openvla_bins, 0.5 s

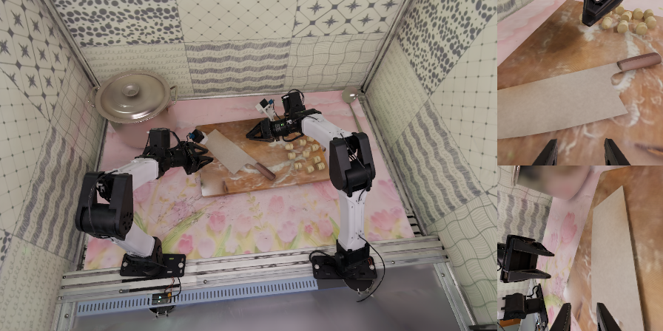R 9 -105 1011, -91 22 36, 39 10 92, 22. L -147 -34 992, 76 -10 64, 49 74 -47, 39. Camera 944, 2 -51 -86

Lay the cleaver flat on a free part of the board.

done
